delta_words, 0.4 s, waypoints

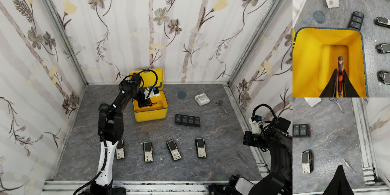R 507 765 338, 0 89 46, 98 8 -17, 0. L 13 780 578, 59 80 8, 16 -2 -99, 12. Camera 904, -1 78 63, 100 2 0

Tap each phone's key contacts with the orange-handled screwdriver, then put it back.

R tipaway 0 L right 7 down 68 away 10 tipnear 1 tipleft 7 close 12
